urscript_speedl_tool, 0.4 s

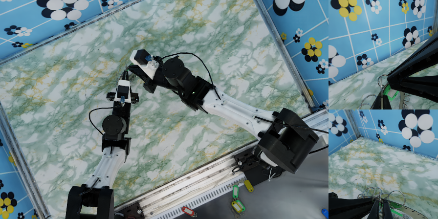R -102 657 160, -89 32 31, 38 18 91, 3. L -129 679 145, 10 5 99, 98 19 -11, 2. Camera 815, 0 100 4, 100 0 0

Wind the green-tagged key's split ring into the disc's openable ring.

speedl(in_tool([-0.001, 0.000, 0.001, 0.00, 0.00, 0.00]), a=5) # right
rq_move(255) # right
speedl(in_tool([0.000, -0.001, 0.000, 0.00, 0.00, 0.00]), a=5) # left
rq_move(255) # left
